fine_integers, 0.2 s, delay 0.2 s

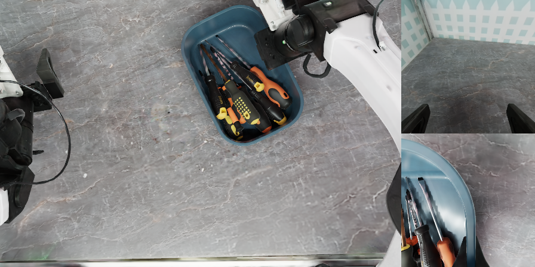R 433 -135 55, 20 18 -96, 42 -90 -8, 4. L 393 315 103, 92 18 -34, 18 -98 -3, 94. Camera 159 -1 777, 16 0 -99, -1 -100 0
43328,-13463,5499,-29142,-6310,-3583,389,39259,31476,10310,-24601,-1982,-17273,9380

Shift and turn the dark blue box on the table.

38296,-12684,5410,-29870,-2941,-4042,0,39262,31478,10319,-24598,-1983,-17277,9380
